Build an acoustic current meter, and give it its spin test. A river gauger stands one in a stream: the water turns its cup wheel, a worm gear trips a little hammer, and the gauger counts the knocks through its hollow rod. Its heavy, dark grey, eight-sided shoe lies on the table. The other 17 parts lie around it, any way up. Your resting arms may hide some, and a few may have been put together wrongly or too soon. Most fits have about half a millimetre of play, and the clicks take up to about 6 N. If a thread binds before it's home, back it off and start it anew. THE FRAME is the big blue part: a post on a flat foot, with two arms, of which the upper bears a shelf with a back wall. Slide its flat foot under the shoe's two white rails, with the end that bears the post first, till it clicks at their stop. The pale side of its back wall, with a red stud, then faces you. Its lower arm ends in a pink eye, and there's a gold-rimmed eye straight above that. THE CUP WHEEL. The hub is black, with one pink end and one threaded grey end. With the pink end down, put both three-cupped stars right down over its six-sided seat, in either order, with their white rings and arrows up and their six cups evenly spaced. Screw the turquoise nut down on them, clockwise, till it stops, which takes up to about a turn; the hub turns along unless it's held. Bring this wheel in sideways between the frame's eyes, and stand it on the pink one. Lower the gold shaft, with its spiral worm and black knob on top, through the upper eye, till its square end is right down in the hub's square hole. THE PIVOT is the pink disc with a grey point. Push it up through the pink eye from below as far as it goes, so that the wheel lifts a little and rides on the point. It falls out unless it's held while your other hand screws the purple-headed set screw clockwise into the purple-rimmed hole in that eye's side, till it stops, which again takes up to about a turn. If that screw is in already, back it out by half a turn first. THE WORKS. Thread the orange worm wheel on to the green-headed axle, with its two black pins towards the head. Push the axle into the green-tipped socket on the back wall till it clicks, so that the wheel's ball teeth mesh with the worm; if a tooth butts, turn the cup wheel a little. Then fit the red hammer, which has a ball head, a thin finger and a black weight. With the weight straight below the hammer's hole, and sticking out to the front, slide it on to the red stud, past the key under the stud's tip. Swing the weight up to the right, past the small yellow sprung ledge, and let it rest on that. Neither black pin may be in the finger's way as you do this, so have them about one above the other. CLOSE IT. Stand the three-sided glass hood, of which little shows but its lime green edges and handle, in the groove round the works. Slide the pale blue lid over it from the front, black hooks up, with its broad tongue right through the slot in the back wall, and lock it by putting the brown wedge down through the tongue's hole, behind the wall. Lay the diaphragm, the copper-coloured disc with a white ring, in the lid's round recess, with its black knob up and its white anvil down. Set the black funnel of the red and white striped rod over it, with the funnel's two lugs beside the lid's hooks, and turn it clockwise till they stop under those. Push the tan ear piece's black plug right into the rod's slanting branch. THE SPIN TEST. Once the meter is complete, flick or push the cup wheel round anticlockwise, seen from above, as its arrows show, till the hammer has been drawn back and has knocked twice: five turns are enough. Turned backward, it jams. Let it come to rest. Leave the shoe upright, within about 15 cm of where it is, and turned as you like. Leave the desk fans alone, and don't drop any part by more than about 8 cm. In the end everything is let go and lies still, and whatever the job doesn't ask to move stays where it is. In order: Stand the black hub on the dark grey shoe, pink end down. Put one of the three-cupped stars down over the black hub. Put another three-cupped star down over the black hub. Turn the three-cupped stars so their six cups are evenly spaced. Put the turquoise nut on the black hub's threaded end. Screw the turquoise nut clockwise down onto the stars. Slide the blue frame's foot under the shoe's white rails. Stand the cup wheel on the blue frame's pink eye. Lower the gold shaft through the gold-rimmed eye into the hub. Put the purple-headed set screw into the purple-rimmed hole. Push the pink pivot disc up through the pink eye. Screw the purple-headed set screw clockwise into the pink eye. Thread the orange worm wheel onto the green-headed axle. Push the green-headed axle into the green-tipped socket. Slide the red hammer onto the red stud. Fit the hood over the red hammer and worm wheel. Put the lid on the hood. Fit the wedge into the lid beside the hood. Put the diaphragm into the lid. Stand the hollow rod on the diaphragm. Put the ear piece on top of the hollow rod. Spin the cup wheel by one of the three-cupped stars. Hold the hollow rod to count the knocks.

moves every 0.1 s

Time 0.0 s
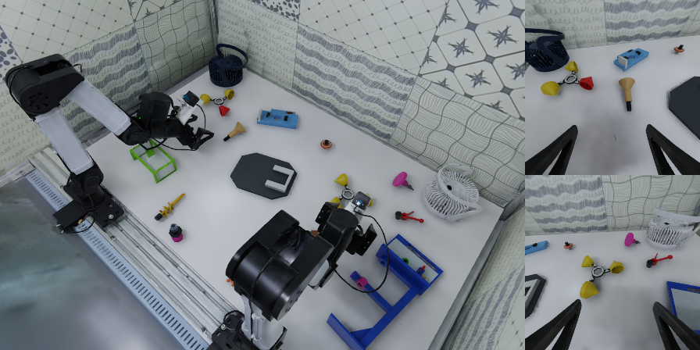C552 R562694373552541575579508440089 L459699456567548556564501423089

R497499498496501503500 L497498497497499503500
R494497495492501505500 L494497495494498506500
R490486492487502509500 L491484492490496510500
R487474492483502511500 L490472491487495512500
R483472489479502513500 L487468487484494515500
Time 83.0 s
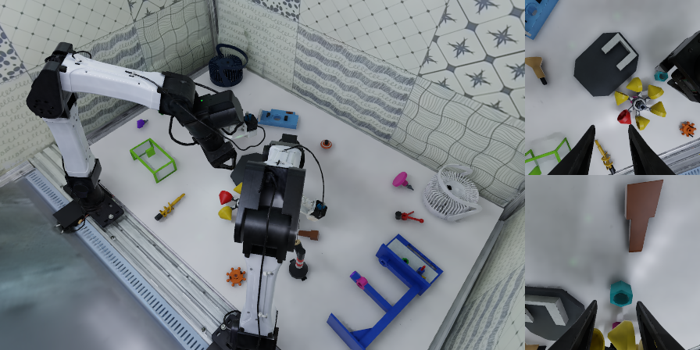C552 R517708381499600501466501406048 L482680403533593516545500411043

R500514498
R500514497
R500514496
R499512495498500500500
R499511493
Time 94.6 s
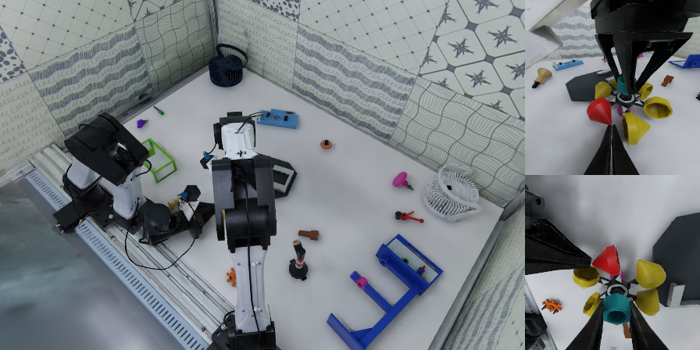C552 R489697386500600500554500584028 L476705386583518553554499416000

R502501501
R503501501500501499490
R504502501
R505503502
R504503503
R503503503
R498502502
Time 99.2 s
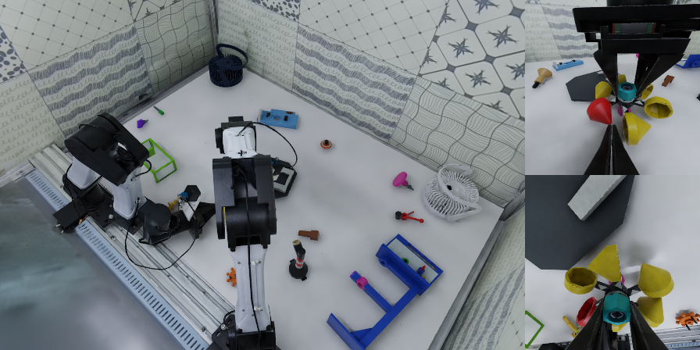C552 R491701389500600499540499408029 L476705386583518553554499416000

R499503500499585501490
R499503500499562500490
R499503500499539500490
R500503500499520500490
R500502500499511500490
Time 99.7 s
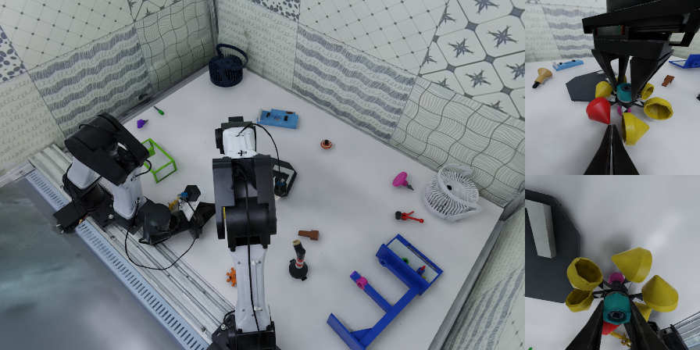C552 R491701388499600499482499402029 L476705386583518553554499416000

R500502500499506500490
R500502500499504500490
R500502500
R500502500
R500502500
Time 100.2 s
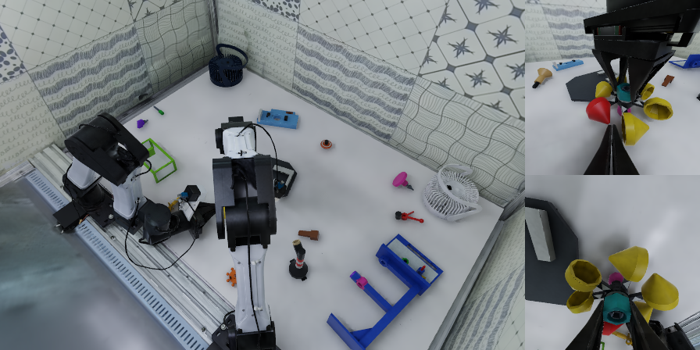C552 R491701388499600499477499403029 L476705386583518553554499416000

R500502500
R500502500
R500502500
R500502500
R500502500
R500501499
R500500498
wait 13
R500500499499500500516
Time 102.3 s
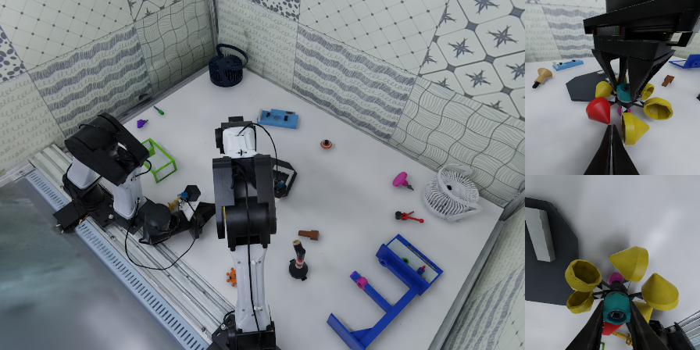C552 R491701388499600498477498403029 L476705386583518553554499416000

R500500498499500500516
R500500499499500500514
R500495501
R500493503
R500493503
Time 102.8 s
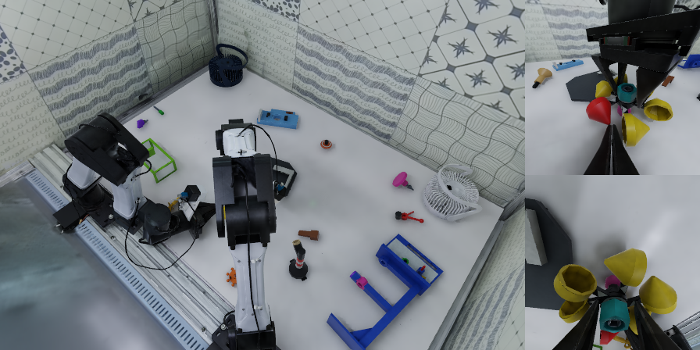C552 R491703387499600496477496403043 L476705386583518553554499416000

R500494503
R500494503
R500494503
R500495503
R500495503
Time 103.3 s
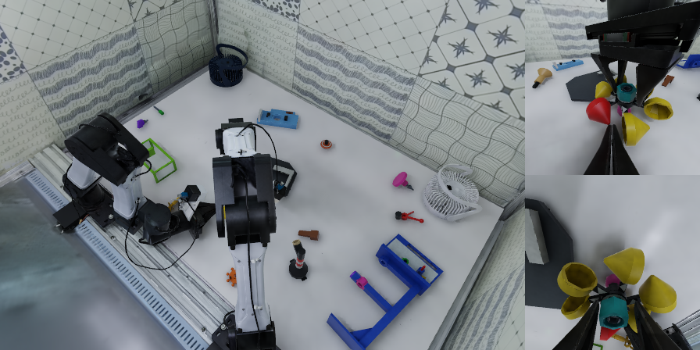C552 R491702388499600496477496403043 L476705386583518553554499416000

R500496502
R500497501
R500498501
R500498501
R500498501
R500498501
R500498501
R500498501
R500498501
hold
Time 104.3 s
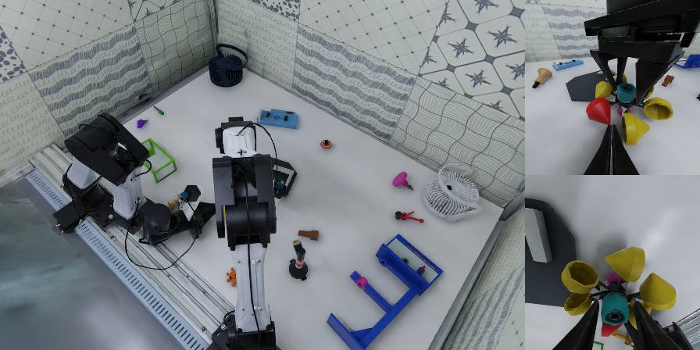C552 R491702388499600497477497403043 L476705386583518553554499416000

hold
R500497499
R501494498
R500488498
R500484497499500499500
R500483499
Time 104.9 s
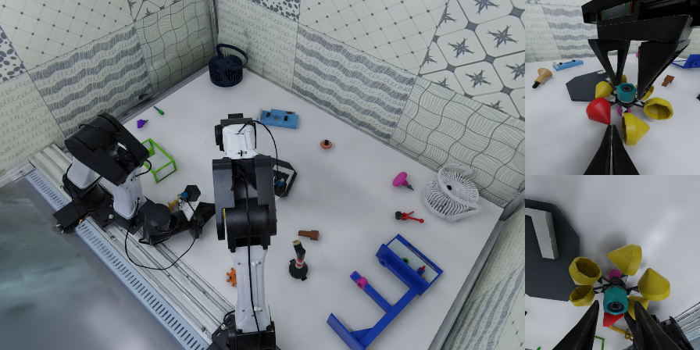C552 R491698388499600498477498403043 L476705386583518553554499416000

R500485500
R501492498
R501497496
R501501495
R501501496
